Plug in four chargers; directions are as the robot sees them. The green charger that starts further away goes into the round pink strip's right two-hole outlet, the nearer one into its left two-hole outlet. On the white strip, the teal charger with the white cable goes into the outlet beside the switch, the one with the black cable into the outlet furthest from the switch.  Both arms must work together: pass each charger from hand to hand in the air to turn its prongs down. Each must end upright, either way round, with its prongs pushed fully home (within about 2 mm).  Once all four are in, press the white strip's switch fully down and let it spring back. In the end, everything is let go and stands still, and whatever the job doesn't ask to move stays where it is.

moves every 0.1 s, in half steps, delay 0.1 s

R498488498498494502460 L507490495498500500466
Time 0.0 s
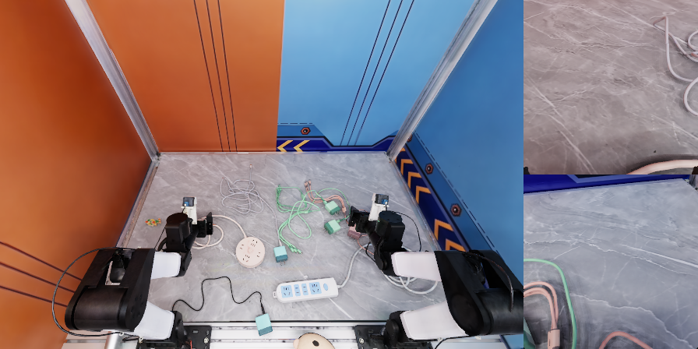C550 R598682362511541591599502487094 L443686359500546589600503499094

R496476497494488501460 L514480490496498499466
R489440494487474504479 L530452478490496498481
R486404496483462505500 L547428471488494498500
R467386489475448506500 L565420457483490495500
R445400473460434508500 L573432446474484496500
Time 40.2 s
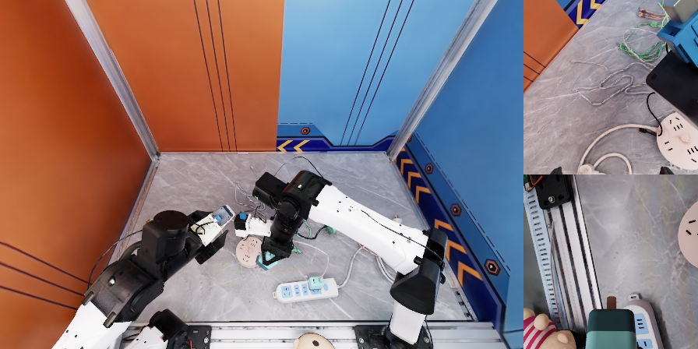C550 R507654302475593472514533593025 L473634325540560569564535432056

R576574477540462435490 L543506509412550468500
R580578480541464433490 L545498509414540467500
R575580485534468434490 L543492511416532467500
R566578492532472438490 L539484512416526467500
R552582504523478445490 L534486515434524468500
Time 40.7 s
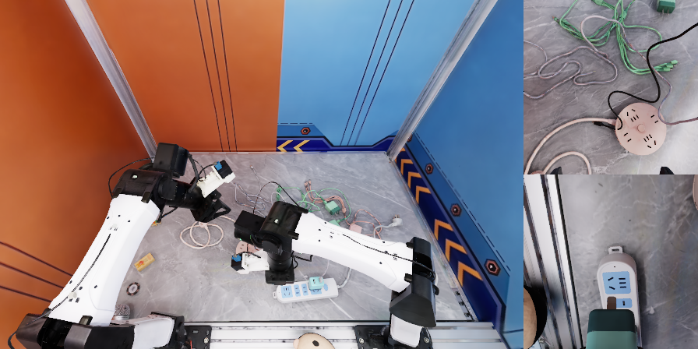C550 R515664296509599492497508600025 L478634340559577525552488416056

R545586509518482448490 L532488515452522468500
R539576512513488457490 L529486510472522469500
R535564511511490467490 L529476521490522470500
R529544509510494477490 L527478520496520473500
R525532508507494483490 L524484516498518475500
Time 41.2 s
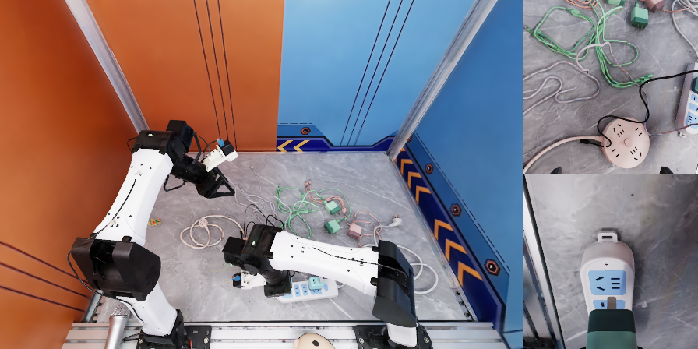C550 R518675296527596500490502600025 L480633351569571511542473413056

R523524506504496484490 L520488501493514481500
R524522504502498484490 L518490491490510484500
R526520502503498482490 L515492484490508486500
R528520502503498482490 L515494480488506488500
R528520502503498482490 L513496480488506488500
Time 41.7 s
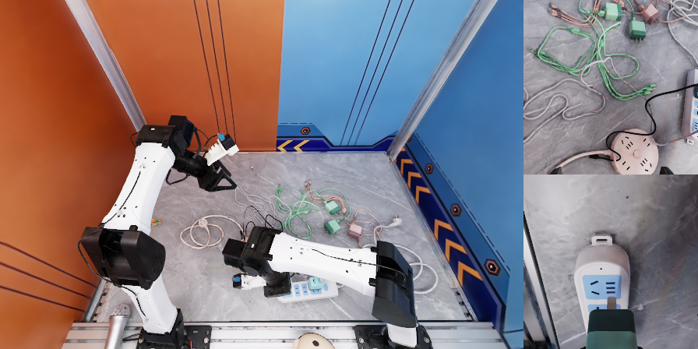C550 R518676296527596502490501599025 L481632354572569511537475411056

R524516500500498486490 L513496480486506488500
R518510501500498490490 L513496480486506488500
R512502500501500494490 L511498483487504490500
R508498499 L508500487491502493500
R507498497 L503498492494502497500
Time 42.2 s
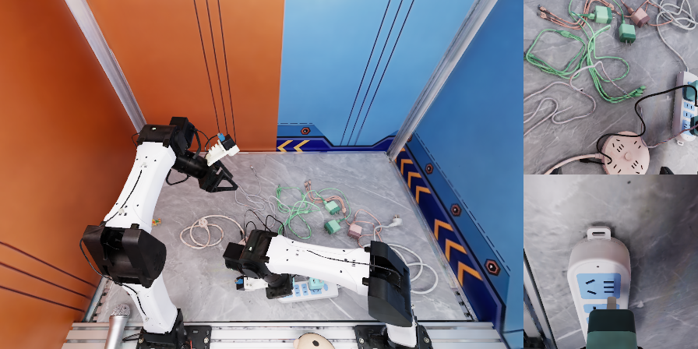C550 R521679297533594504489500599025 L483631352575566506534469411056

R505498497 L503500494
hold
hold
hold
hold
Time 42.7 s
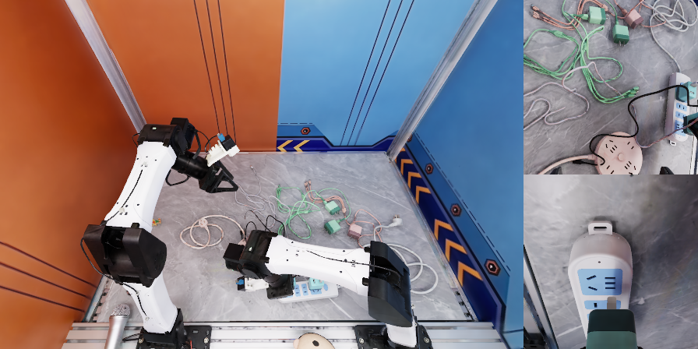C550 R521678296534594503489500599025 L483631351576565505534468412056

hold
R500506500
R502512500
R500516500
R496514501
R490514502501500506490
R488516502501500506490
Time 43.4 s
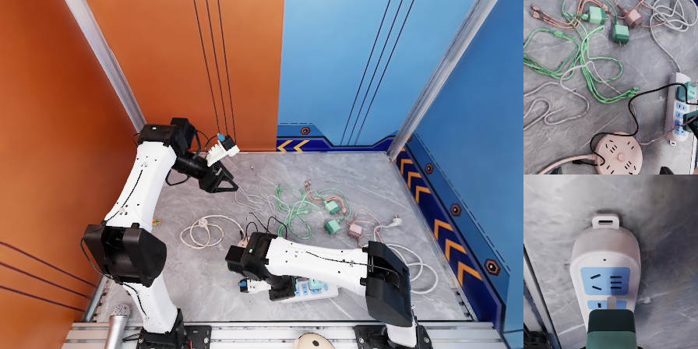C550 R523680296536593502489502599025 L483631351576565505534468412056

R488516502501500506490
R487510504501500506490
R487508504501500506490
R487506504501500506490
R487506504501500506490
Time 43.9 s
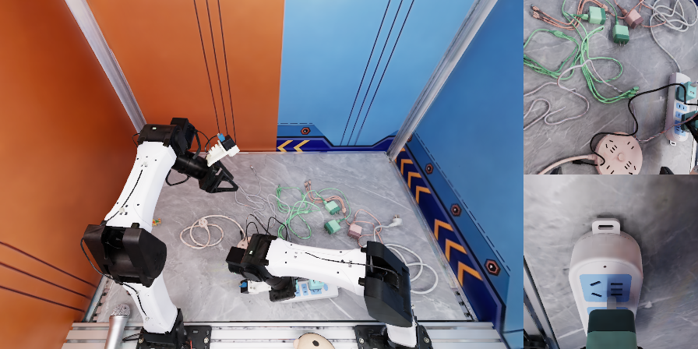C550 R523682296536593503489502599025 L483631351576565505534468412056

R487504504501500506490
R487504504501500506490
R490504502
R491502503
R496502501
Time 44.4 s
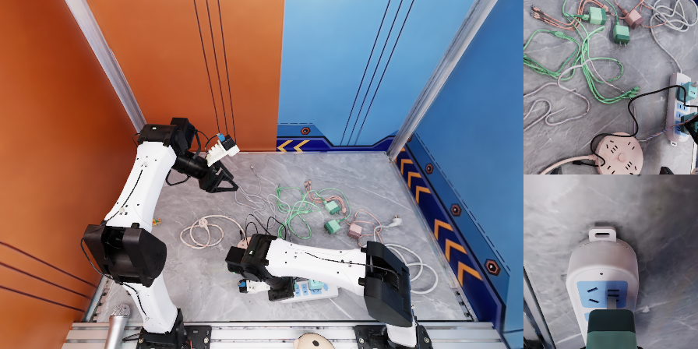C550 R522682296534594503489501599025 L483631351576565505534468411056

hold
hold
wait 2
R500506498
R502512498
R500514500
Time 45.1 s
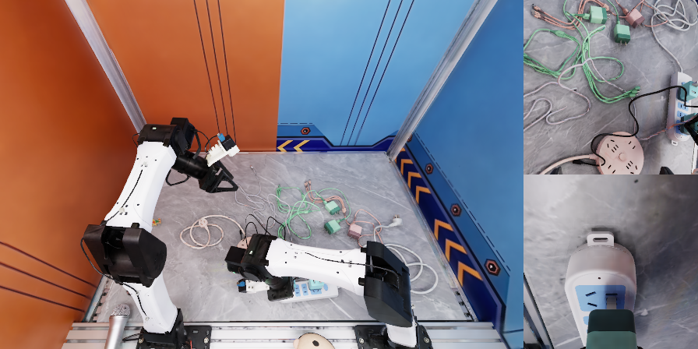C550 R522683296534594503489501599025 L483631351575566505534468411056

R500516500
R498516500
R500516500
R498516500
R496518499
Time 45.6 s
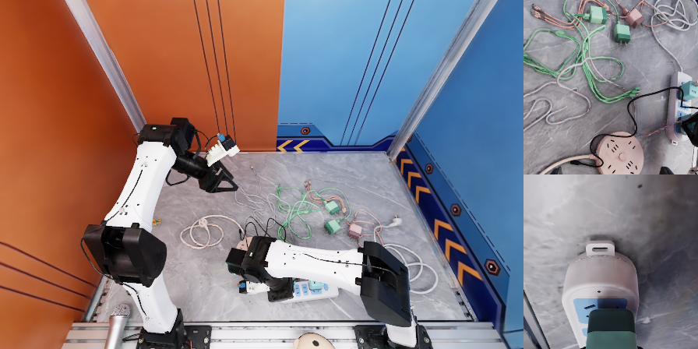C550 R522685296534594503489501599025 L483631351575566505534468411056

R494520499
R494526499498500502490
R492530499
R490534498
R488538500
R486542500497500504490
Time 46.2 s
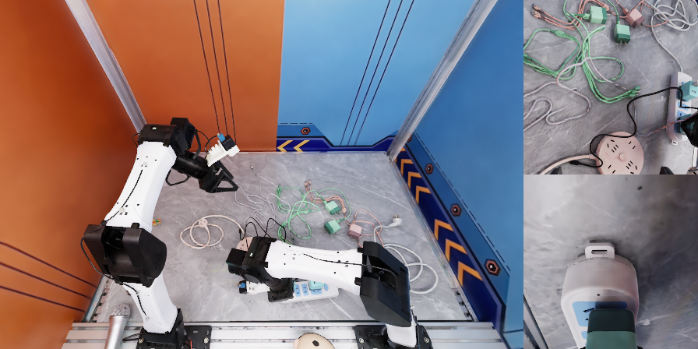C550 R522686296534594503489500599025 L483631351575566505534468411056

R486542500
R484542500
R484546498495502503490
R484550498495502503490
R480556497495502505490
R478560497493502505490
R500500500500500500490
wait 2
R496504501
R496504499500500502526
R496504499500500502526
R496504499500500502522
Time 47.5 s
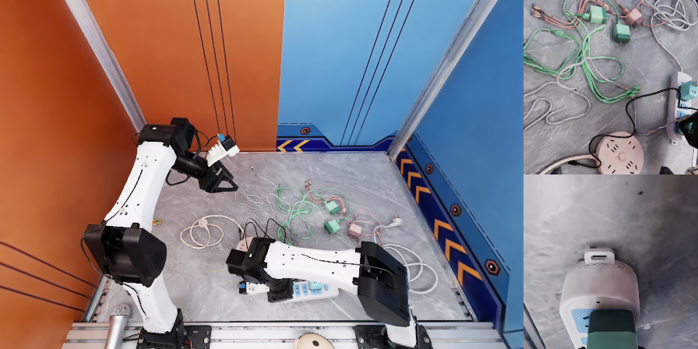C550 R521687296533594503489501599049 L483631351575566505534468411056

hold
hold
hold
hold
hold
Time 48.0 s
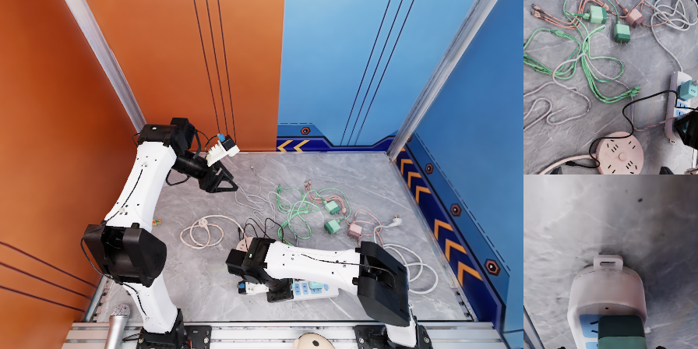C550 R521687296533594503489501599049 L483631351575566505534468411056

R496494499
R494486499
R484468498
R474448498
R466422495503502507500
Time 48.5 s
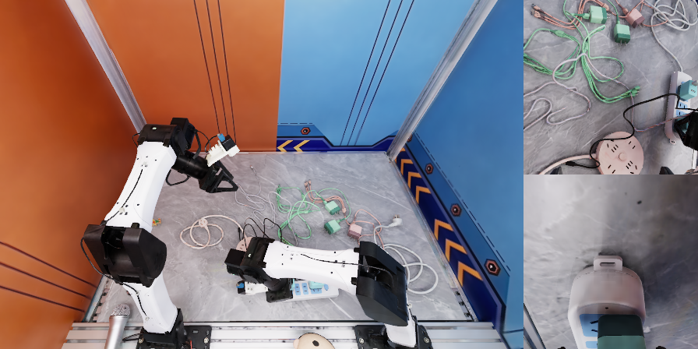C550 R519685296532595503489501599049 L483631351575566505534468411056

R471406491504506511500
R483382489508516526510
R489362490514526541510
R498328490519536560506
R495296491523544574500
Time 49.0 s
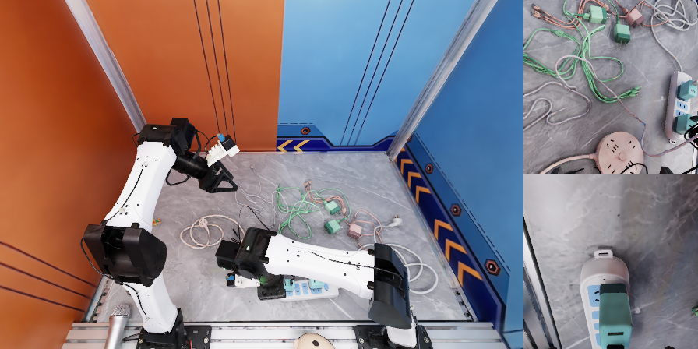C550 R514668296518598506498494600059 L483631351575566505534468411056

R500296500522550578500
R505312509519552576500
R531362537514554557500
R551402564510554540500
R582444600509554524500
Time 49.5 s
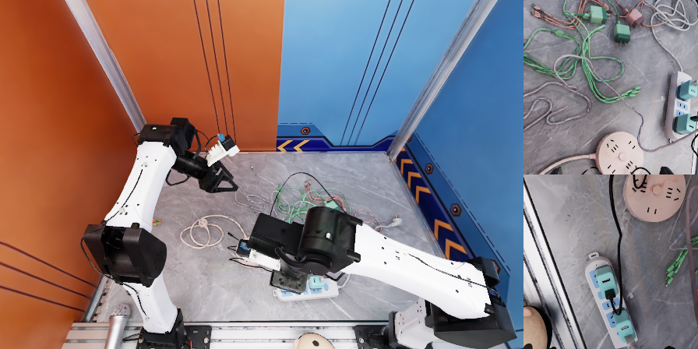C550 R518639298484597518530488595059 L483631351575566505534468411056

R601468617508552511500
R615486621503546505500
R615494621501542504500
R608510612504534511500
R600524602507528517500
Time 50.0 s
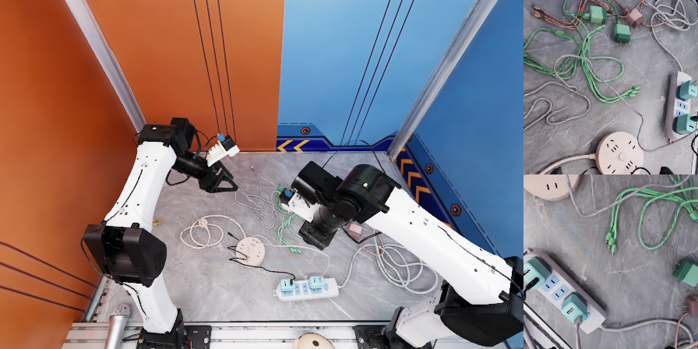C550 R542640322493598519563489577059 L483631351575566505534468411056

R582542596514522524500
R566550599524518530500
R555558604530516531500
R550562611536514532500
R548560621540514532500
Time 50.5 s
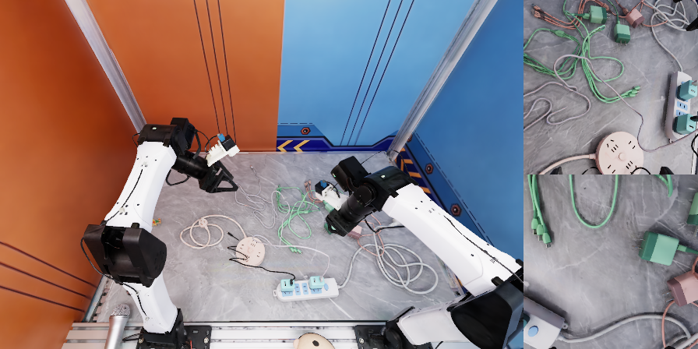C550 R564663336490598518579497561059 L483631351575566505534468411056

R552558625542516533500
R551552629542516531500
R551554631542516527500
R540546620537512522500
R532534606535508520500
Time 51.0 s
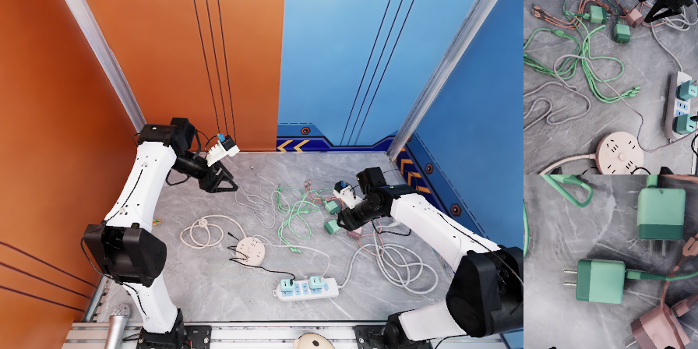C550 R577681350482595527587502549059 L483631351575566505534468411056

R515504587534504515500
R505484570531500511500
R498474552525498508500
R496472542521498505500
R499474534517500505500
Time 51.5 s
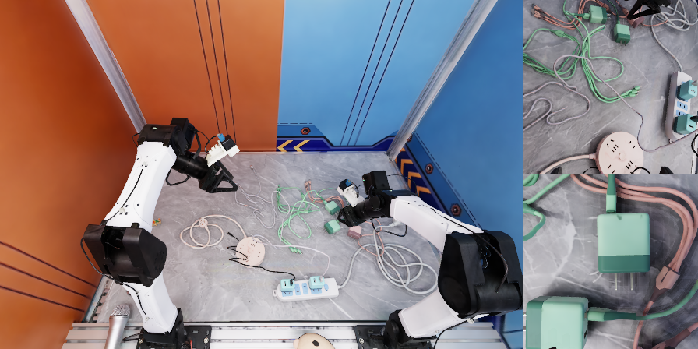C550 R579685357478591534588503547059 L483631351575566505534468411056

R499476532518500503500
R499476530516500502500
R500478526514500502500
R501482520512500502500
R502484514508500501500
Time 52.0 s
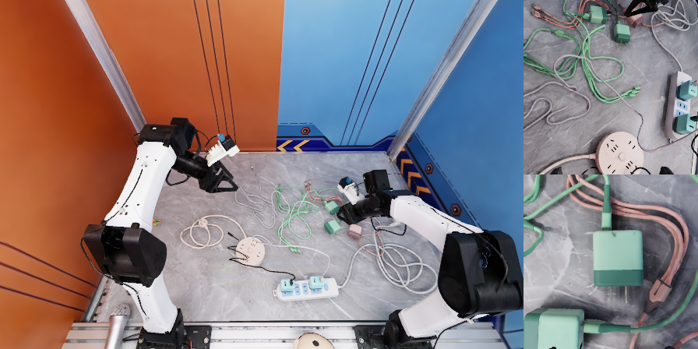C550 R579683360477589539588502547059 L483631351575566505534468411056

R500488510
R499490504
R499490504
R500492502
R500492502
R500492502
R500492502
R500494502
hold
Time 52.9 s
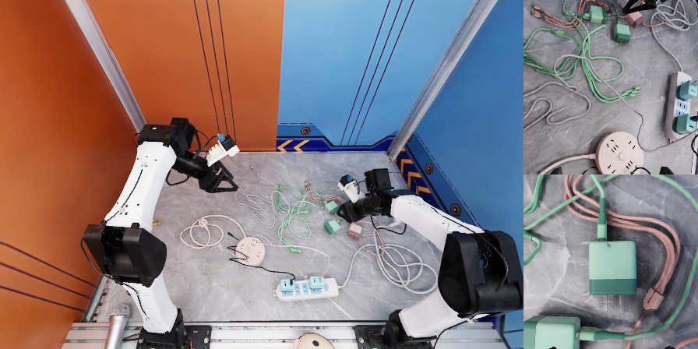C550 R579682361477588541588501547059 L483631351575566505534468411056

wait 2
R497502504
R495508509
R489524521500498500500
R485540532
R484558536496498499500
R481566533
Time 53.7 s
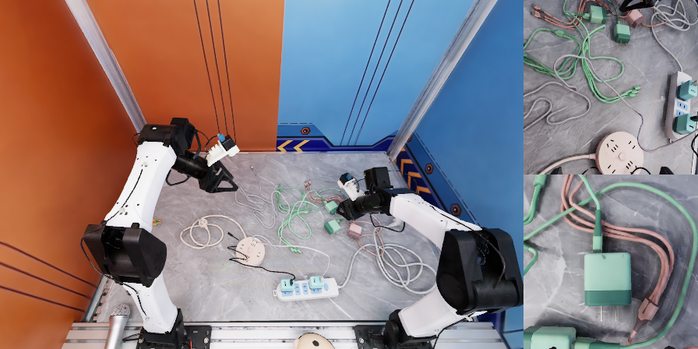C550 R578685365477588541588501548059 L483631351575566505534468411056

R480558527
R482544524
R487536520
R487536518
R488538514
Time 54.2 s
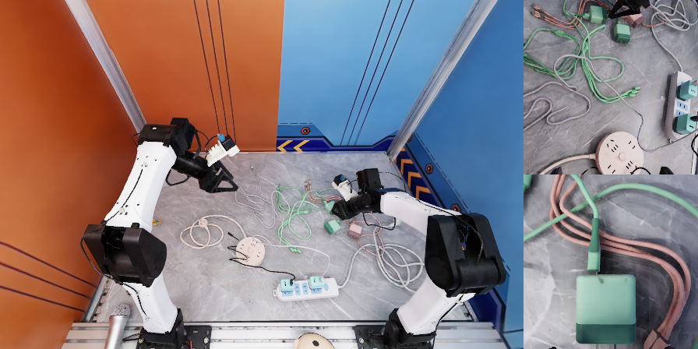C550 R577690368476588541587501549059 L483631351575566505534468411056

R488540512
R490540511
R493534509
R491534507
R491534507
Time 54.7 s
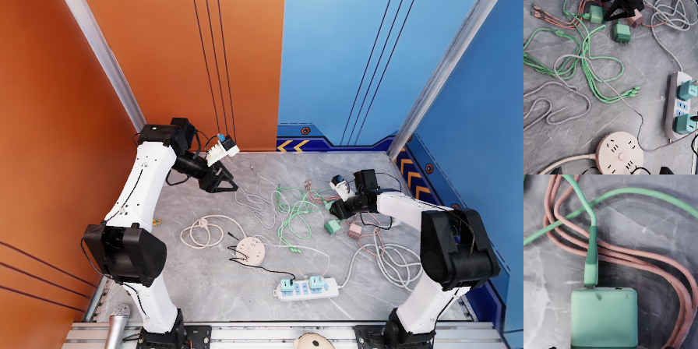C550 R576693370475588542587501549059 L483631351575566505534468411056

R491532505
R493530503
R496528501
R496526501
R496526501
R496526499
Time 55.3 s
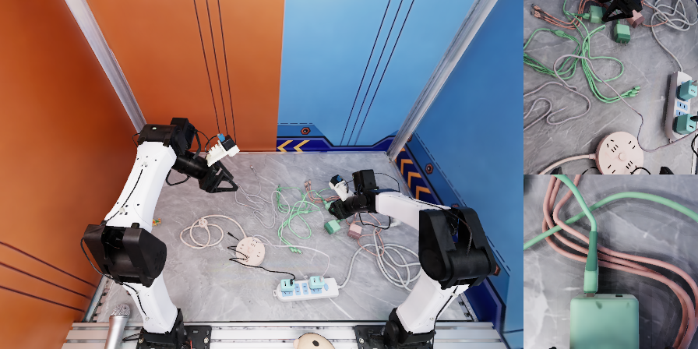C550 R575694371475587542587501549059 L483631351575566505534468411056

R496524499
R498514498
R500506500
hold
hold
